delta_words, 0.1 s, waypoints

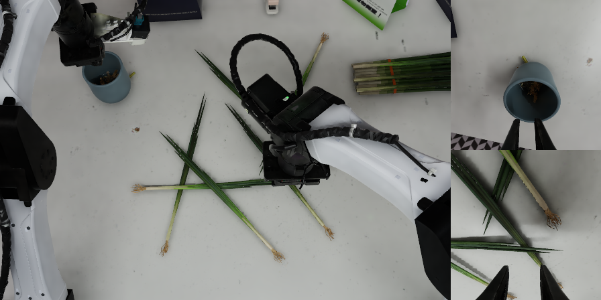R 68 822 261, -1 100 0, 100 1 2, 29. L -276 761 473, 0 100 10, 15 10 -98, 18. Camera 876, -5 93 35, 100 6 0

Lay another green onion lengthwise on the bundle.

R left 59 up 11 near 39 tipaway 4 ccw 30 tipleft 2 L up 18 near 2 tipaway 2 open 1
